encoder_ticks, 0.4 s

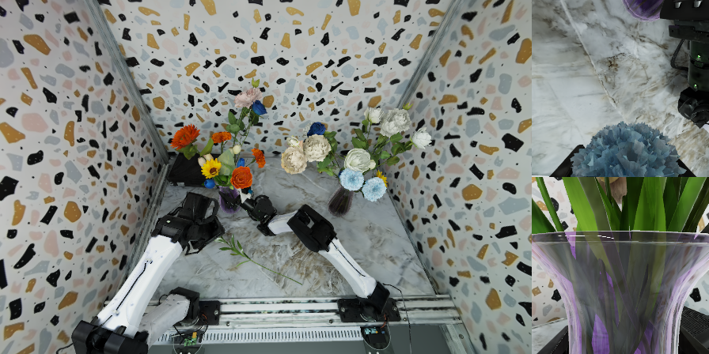R joints 48 153 96 76 -7 2, 431 202 148, 54 78 33, 82 -57 0, 75. L joints -17 58 55 -62 7 -46, 211 222 171, 36 -23 -90, 40 -83 38, 53. Camera -130 61 881, 64 -2 -76, -2 -100 1
2596,3787,3139,2916,1970,2076,75,1859,2708,2671,1337,2124,1520,53

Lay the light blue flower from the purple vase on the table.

2596,3787,3139,2916,1970,2076,69,1966,2932,2684,1349,2234,1524,48
